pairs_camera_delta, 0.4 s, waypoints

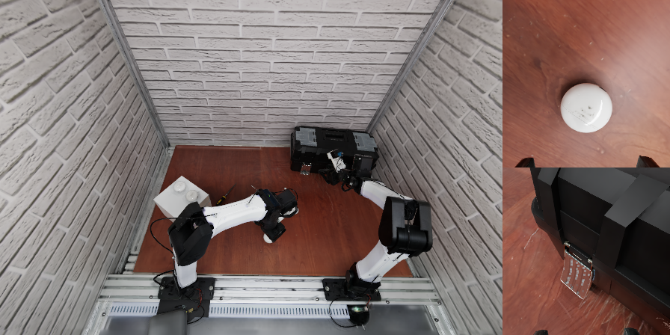R 346 10 949, -49 -24 84, 84 -41 37, 43. L 73 253 809, 9 59 80, 64 59 -50, 61. Camera 877, 2 -63 -78

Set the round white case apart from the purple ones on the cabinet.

R: position x=+0 y=+0 z=+0 grip=+1 | L: position x=+3 y=+13 z=+14 rotation rx=+0.7 ry=-2.0 rz=+0.2 grip=-1
